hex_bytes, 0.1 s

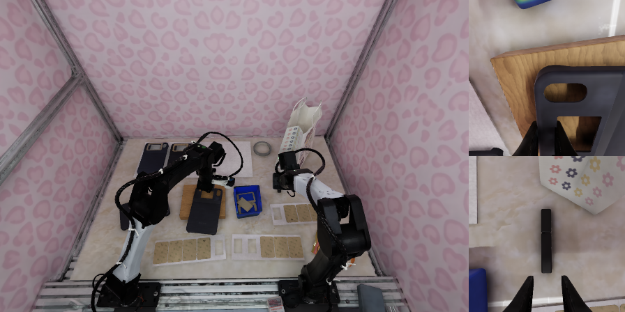R 202 812 522, 2 87 49, 100 0 -3, 29. L -117 837 506, 0 100 1, -10 1 -100, 17. Camera 890, 0 77 64, 100 0 0

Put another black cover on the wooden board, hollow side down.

800800800800800800AEE8017F9800800800800FFF
